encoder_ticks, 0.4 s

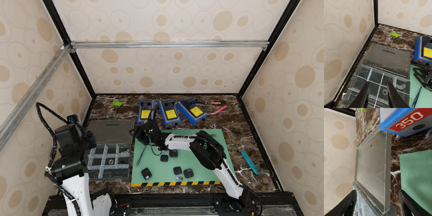R joints 55 134 90 14 -6 74, 361 209 62, 43 75 -50, -6 -53 -85, 67. L joints 23 44 63 -55 3 1, 229 385 291, 75 26 -61, 33 -94 0, 28. Camera -118 64 898, 63 -2 -77, -2 -100 1
2669,3570,3067,2206,1979,2891,67,2313,2549,2764,1418,2080,2060,28

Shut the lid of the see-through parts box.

2673,3584,3072,2225,1982,2891,66,2312,2549,2764,1418,2079,2060,26
